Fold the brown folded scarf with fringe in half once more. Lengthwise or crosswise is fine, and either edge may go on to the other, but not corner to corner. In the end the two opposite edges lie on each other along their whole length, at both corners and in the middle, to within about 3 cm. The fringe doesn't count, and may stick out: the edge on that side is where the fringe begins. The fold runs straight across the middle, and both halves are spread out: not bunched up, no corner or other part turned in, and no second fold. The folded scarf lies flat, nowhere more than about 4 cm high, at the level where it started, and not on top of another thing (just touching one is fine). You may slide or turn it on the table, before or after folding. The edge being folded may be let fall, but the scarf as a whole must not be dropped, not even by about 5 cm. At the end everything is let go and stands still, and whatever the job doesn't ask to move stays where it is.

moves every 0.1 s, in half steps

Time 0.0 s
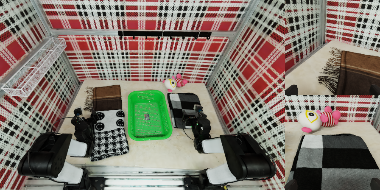C550 R589675362508525597600497493087 L421667357463506593593492537088

L518502524486506499494
L538504548473510497494
L535498547475510496500
L544510551470510496493
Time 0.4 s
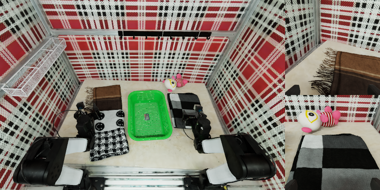C550 R589675362508525597600497493087 L425663364467512594594493534081

L546536550461510496493
L556536560459512495500
L559534566459510495494
L558540564456510495494
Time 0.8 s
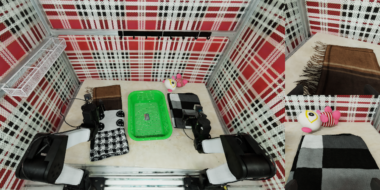C550 R589675362508525597600497493087 L433664375473526593596496529072

L557546562456510495500
L555548559456510495493
L559548557456512495493
L561546556457512496500
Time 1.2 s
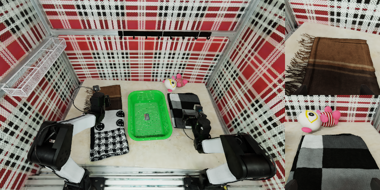C550 R589675362508525597600497493087 L441667387478543588597499524064

L562548555459512495494
L562550555459512495494
L560552551458512494500
L559556549456512495493
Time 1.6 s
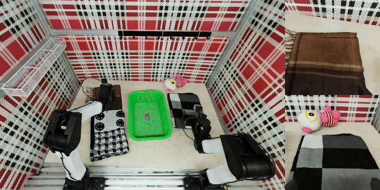C550 R589675362508525597600497493087 L450672399484557581598501519057

L560556547456514495493
L556558540459512495500
L545552519466510496500
L536552507469508497494
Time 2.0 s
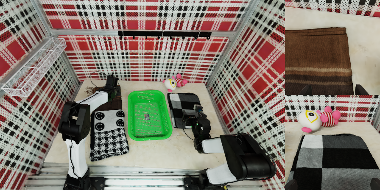C550 R589675362508525597600497493087 L457677407490569572599502513051

L531546506471508498494
L531540515476506497500
L529538511480506497500
L527536503480504497500
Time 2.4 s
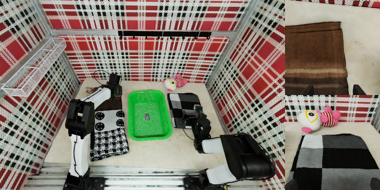C550 R589675362508525597600497493087 L460681411492575566599502510047

L523530501483504498500
L522526502485504497500
L520524503487504498500
L520524503487504498500
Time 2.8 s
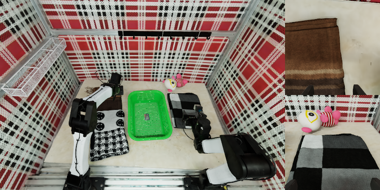C550 R589675362508525597600497493087 L462683412494578563600501509047

L521526505487504498500
L518522499488502500500
L514518497490502499500
L511516491493502499500
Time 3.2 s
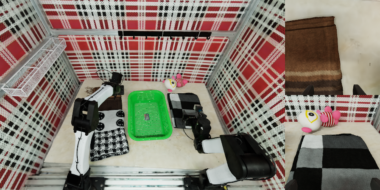C550 R589675362508525597600497493087 L463684413494580560600501508047

L511514494495500498500
L511514494
L511514494
L510512497
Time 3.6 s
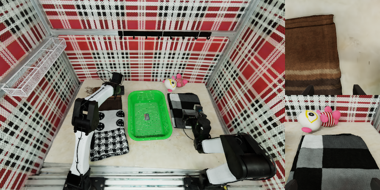C550 R589675362508525597600497493087 L464685413495580559600501508047

L506510499
L503504501
hold
L499496503
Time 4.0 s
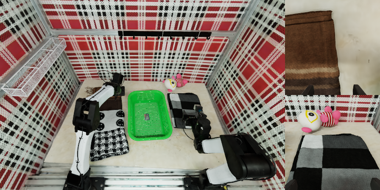C550 R589675362508525597600497493087 L465686412495581558600501508047

L499496503
hold
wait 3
L505526509
L509548516
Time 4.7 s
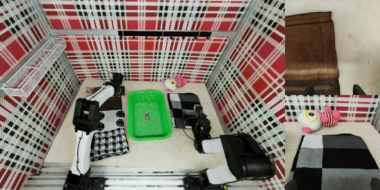C550 R589675362508525597600497493087 L465687413495581558600501508047

L510556518
L510556515
L510540515
L509526516506502499500
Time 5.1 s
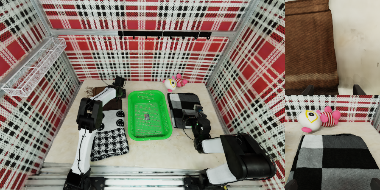C550 R589675362508525597600497493087 L466697414494582556600501508047

L507524512506502499500
L505524509
L505524504
L503528501
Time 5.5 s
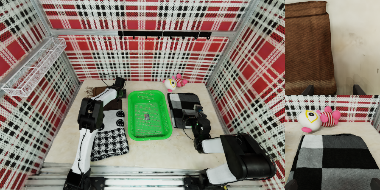C550 R589675362508525597600497493087 L466698416495581559600501508047

L503532496
L502536495
L501536493
L502530495498502501495
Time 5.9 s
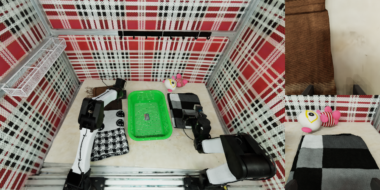C550 R589675362508525597600497493087 L466700416495581559600500508046

L502522495498502501495
L501524493496502502495
L500524491496502502495
L500522491496502502495
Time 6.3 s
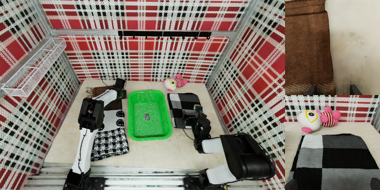C550 R589675362508525597600497493087 L466701417495580560600500508039

L500524491496502502495
L500522491496502502495
L500522491496500502495
L500520488495502503495
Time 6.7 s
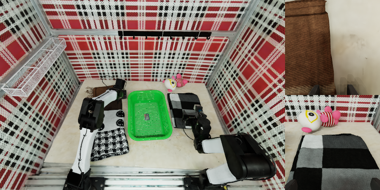C550 R589675362508525597600497493087 L466701417495579561600500508032

L500520488494502501495
L502520487494502501495
L502518487493502499495
L504518486493502499495
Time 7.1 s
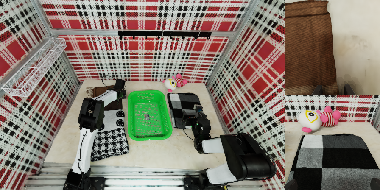C550 R589675362508525597600497493087 L465701418494579562600501509025

L504518486493502499495
L506518485492502498495
L506516485492502498495
L506516485492504498495
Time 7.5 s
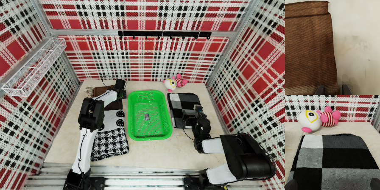C550 R589675362508525597600497493087 L466701418493578562600502509020

L506518485490502499495
L503518485490502499495
L501516486491502500495
L499516487491502500495
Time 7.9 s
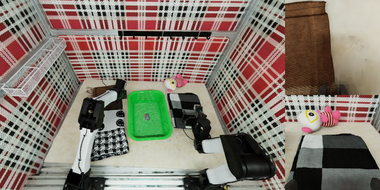C550 R589675362508525597600497493087 L466701418495578562600500508013

L499516487491500500495
L498514488492500502495
L496514489492500502495
L496514489492500502495
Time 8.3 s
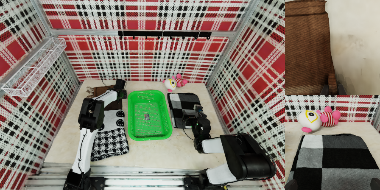C550 R589675362508525597600497493087 L467701417496579561600500507010

L496514489494500501495
L495514491495500503508
L495514491
L496512493
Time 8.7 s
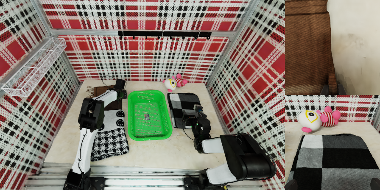C550 R589675362508525597600497493087 L467701417496579561600500507010

L496512493
L496512493
L496512493
L496512493
L496512493
L496512493
L496512493
L496512493
L496512493
L496512493
L490486494496500502505
L484460495
L465420494
L446382498
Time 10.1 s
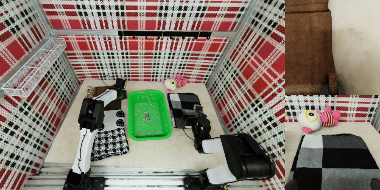C550 R589675362508525597600497493087 L466701415496583556600501505010

L426350502
L433352514513496499500
L447354532525494500500
L470358549537494500500
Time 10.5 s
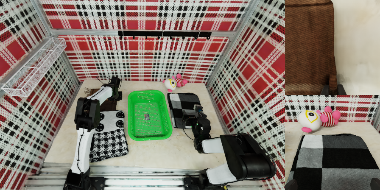C550 R589675362508525597600497493087 L459701408496591542600502505009

L486354561543496499500
L488354566545496498500
L489352568546496497500
L492358564546496497500
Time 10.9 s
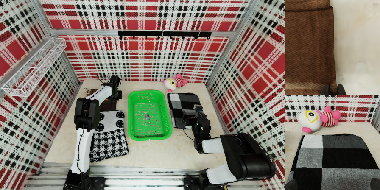C550 R589675362508525597600497493087 L459697408496590543600503504009

L464338559542496497500
L466366553537496498500
L443372541529496498500
L428390524520500498500
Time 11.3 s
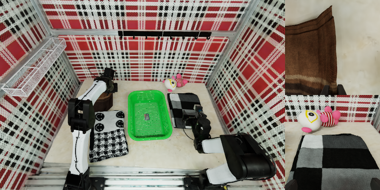C550 R589675362508525597600497493087 L451679413495584553600502508009

L421396514513502499500
L419394511512504498500
L449416510512504498500
L482442510512506498500
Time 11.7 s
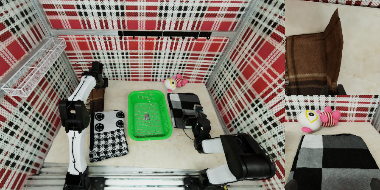C550 R589675362508525597600497493087 L437669413492584554599503510009

L508466510511506499500
L521472513511508496500
L520470516514506497500
L521468518514506497500
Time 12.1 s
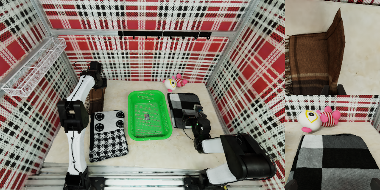C550 R589675362508525597600497493087 L436669412493585553600503509009

L519468517514504497500
L514472517512504498500
L507478517512502498500
L501484513509500500500
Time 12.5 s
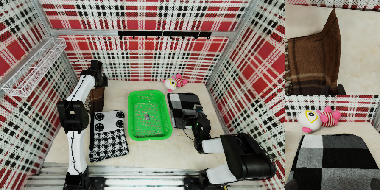C550 R589675362508525597600497493087 L438666414495582557600501507009

L500492509506500499500
L500500504
L498504501
L499506498
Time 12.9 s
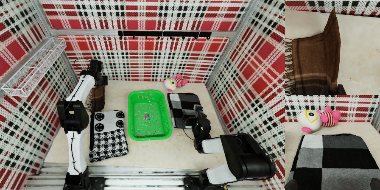C550 R589675362508525597600497493087 L439664415495581559600501507009

L499506498
L498506496
L498506496
L498506496
L499502498
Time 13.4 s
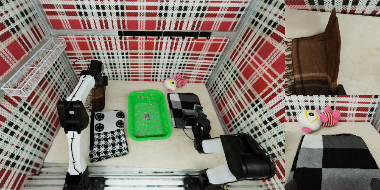C550 R589675362508525597600497493087 L439665415495581559600501507009

hold
hold
L474516494498496501500
L450532491
L431550488498494501500
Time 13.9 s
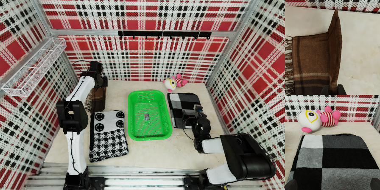C550 R589675362508525597600497493087 L437668413496582557600500507009

L417556491500492500500
L418550497503492501500
L428554499504494503500
L437564498
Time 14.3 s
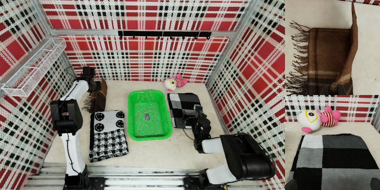C550 R589675362508525597600497493087 L424675411492581558599501513009

L445570496500498500500
L450576496
L459578495499500498500
L469578497
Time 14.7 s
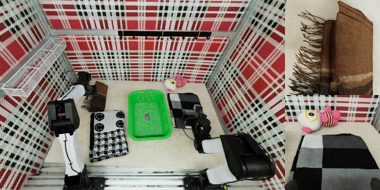C550 R589675362508525597600497493087 L415683410490580559599501515009

L474574498497500499500
L483566498
L480568497495498498500
L477572495493496499500
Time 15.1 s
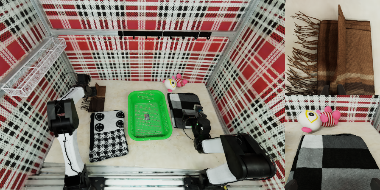C550 R589675362508525597600497493087 L414685410491579561599501514009

L476576493490496499500
L478578494490496499500
L480580493490496499500
L482582492490496499500
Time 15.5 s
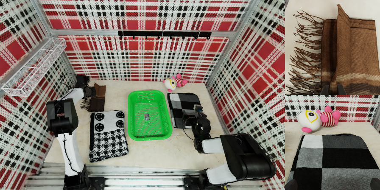C550 R589675362508525597600497493087 L412687411490578562599501516009

L483584489487496498500
L485580490487496498500
L487576489487496498500
L489572488487498498500
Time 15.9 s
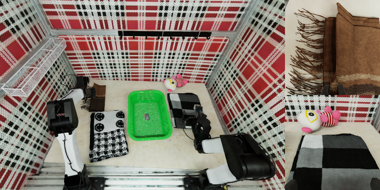C550 R589675362508525597600497493087 L411689411489578562599501516009

L491570489487498498500
L491570489487498498500
L492570486487498498500
L494564485487498498500
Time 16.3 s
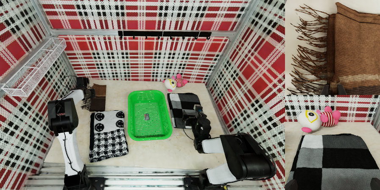C550 R589675362508525597600497493087 L410693411489578561599501517009

L498548485487500498500
L504522491493500499500
L504500495
L503492496
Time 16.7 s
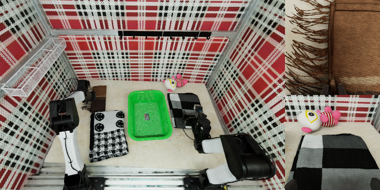C550 R589675362508525597600497493087 L409698410489581558598501517009

L503494496
L501494497
L501494497
L499492498
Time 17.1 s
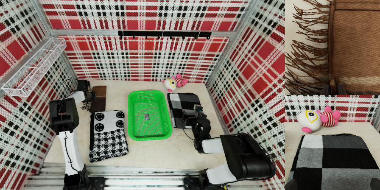C550 R589675362508525597600497493087 L410699409489581558598501517009

L500492500
L500492500
L501490502
L499490503
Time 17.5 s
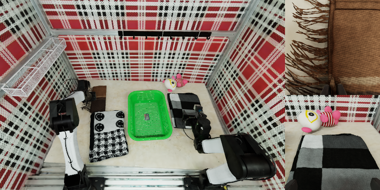C550 R589675362508525597600497493087 L410699409490581557598501517009

L499490503502500499521
L499490503502500499521
L500488504503500501514
L499486507
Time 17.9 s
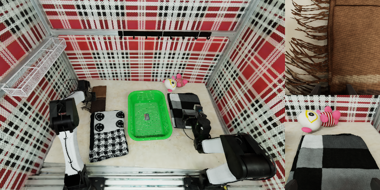C550 R589675362508525597600497493087 L410699408490582556598501517030

L498486508
L498486508
L501464497507500501512
L504442486512500500512
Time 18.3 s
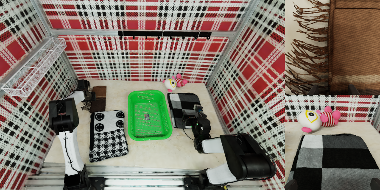C550 R589675362508525597600497493087 L410697408490581557598501517038

L513414458514502501518
L522402437515502503512
L533404420515502503517
L538412415515502503512
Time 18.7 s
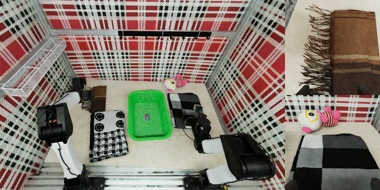C550 R589675362508525597600497493087 L412679397489576564599501517061

L549430407513502502518
L554442404512502500512
L542468427507498501518
L525488454504496500512
